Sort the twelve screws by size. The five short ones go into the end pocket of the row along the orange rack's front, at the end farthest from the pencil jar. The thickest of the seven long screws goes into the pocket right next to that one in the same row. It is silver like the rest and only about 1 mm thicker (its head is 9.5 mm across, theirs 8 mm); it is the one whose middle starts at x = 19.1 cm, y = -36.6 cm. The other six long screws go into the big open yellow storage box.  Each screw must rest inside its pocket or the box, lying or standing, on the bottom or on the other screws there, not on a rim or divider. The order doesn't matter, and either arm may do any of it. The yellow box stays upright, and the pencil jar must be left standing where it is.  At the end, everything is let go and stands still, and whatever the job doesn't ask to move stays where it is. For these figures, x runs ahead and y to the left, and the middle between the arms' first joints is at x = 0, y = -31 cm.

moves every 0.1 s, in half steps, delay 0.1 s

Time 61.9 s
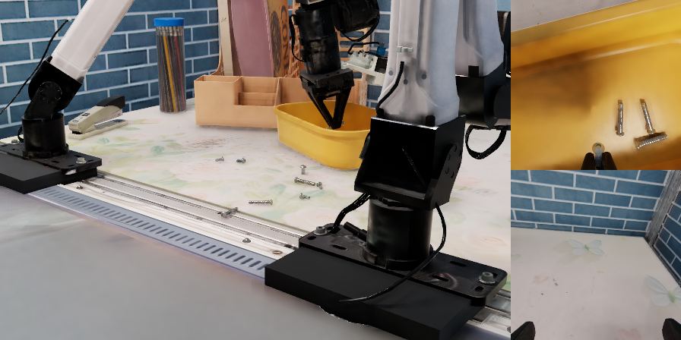C518 R601545464570519568571486431094 L534564516521598505520500402003

L505548504
L507538503
L506534502
L501532503
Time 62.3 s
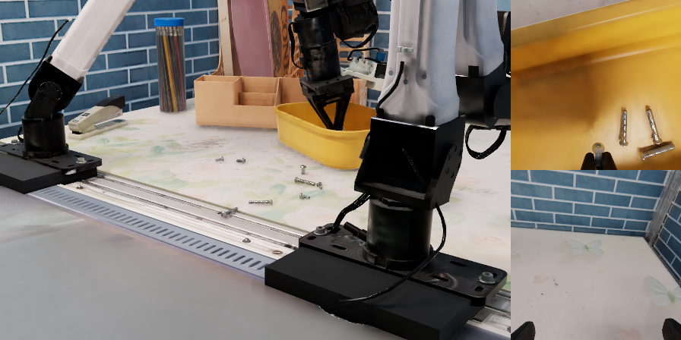C518 R601545464570519568571486431094 L534567516523597505520500402003

L499530502
L497530501
L497530501
L498528499
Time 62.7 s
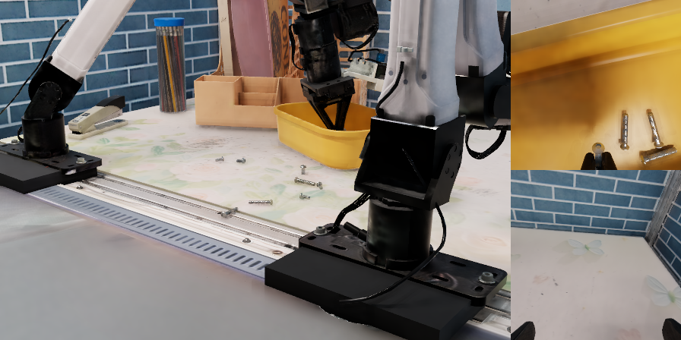C518 R601545464570519568571486431094 L534568516523597505520500402003

L500518500
L502506501
L502498501
hold
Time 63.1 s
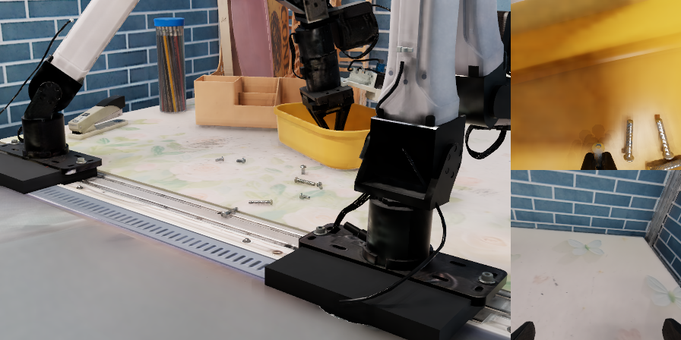C518 R601545464570519568571486431094 L534571516522597505520500402003

hold
hold
L500496500
L500496500
L500496500
L500496500
L500496500
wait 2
L500496500
hold
L500496500
L502496501
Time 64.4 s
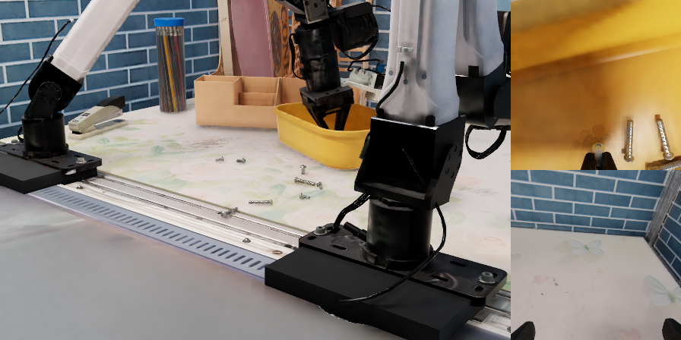C518 R601545464570519568571486431094 L534571516522597505520500402003

L502496501
L502496501
L502496501499500497514
L502494501499500497512
L500460478499500497509
L497426458
L494394435501502498510
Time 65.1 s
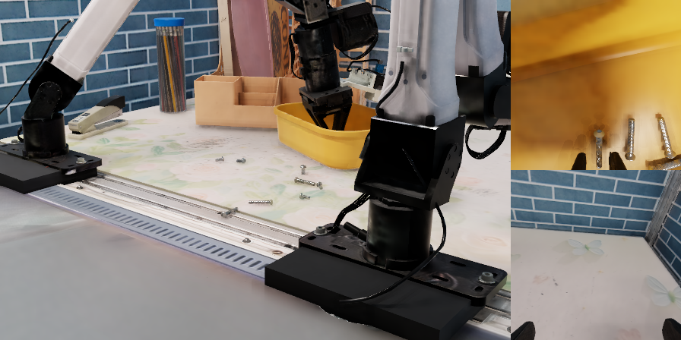C518 R601545464570519568571486431094 L533571516521598505521500402015

L498370419501502496510
L488378407501506498506
L472400407500506504500
L457438414501508513500
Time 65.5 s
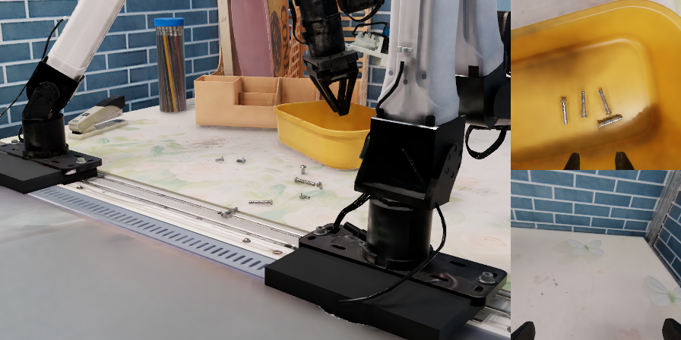C518 R601545464570519568571486431094 L534554504524597504517500401024

L450462420502510518500
L449482422502512516500
L449490422503512514500
L451494422502512512500
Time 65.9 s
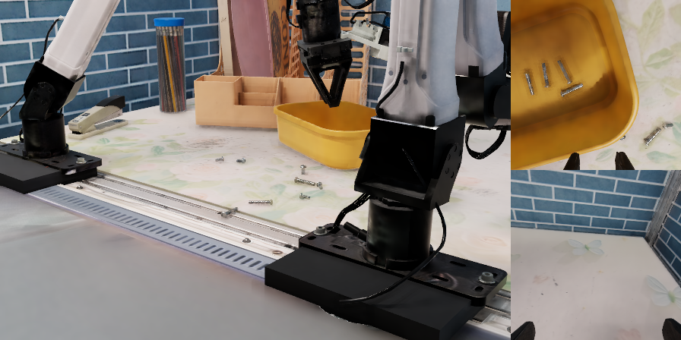C518 R601545464570519568571486431094 L529549491517599503509501400024

L449502424502512512500
L446510425501512513500
L447514427501512513500
L447516427502514512500
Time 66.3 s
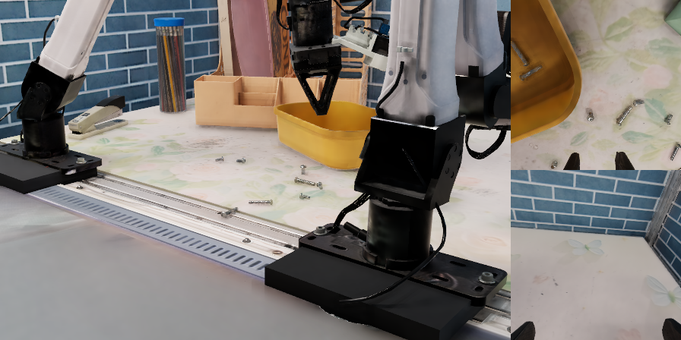C518 R601545464570519568571486431094 L523550479511599502500502400024

L447516427500514511500
L447520427500514511500
L451522429498512510500
L450528431498512510500
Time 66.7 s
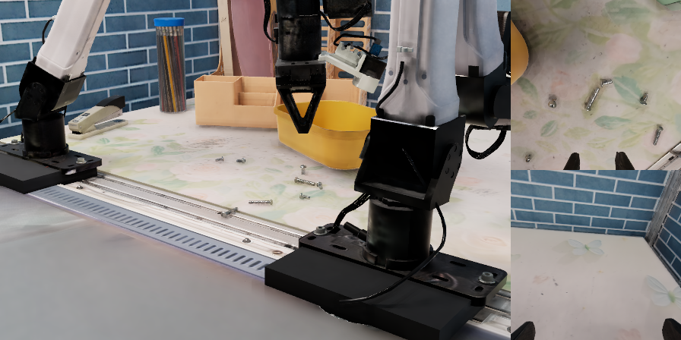C518 R601545464570519568571486431094 L515555468505600502491502400024

L451532433496512509500
L452538436496506505500
L456540442
L467528453
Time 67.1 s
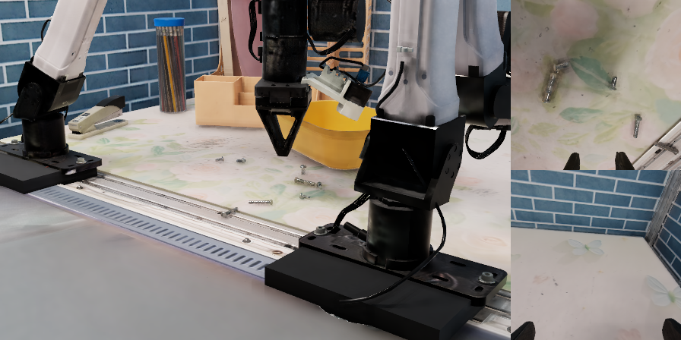C518 R601545464570519568571486431094 L508561459500600503483503401024

L477520461495496496500
L484514465496496494500
L482516469495496496500
L481514471
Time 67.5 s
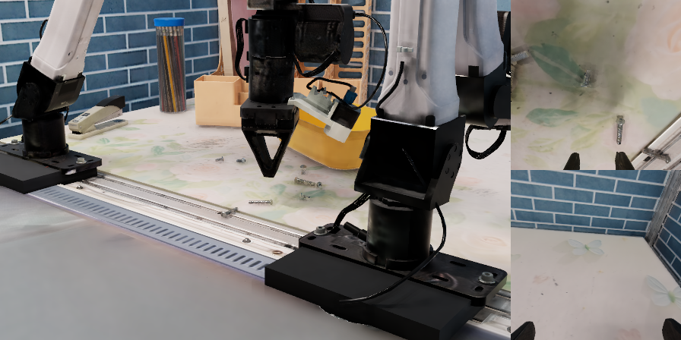C518 R601545464570519568571486431094 L504566454499600502484502401024

L484510476
L485506479
L488506482
L491508486
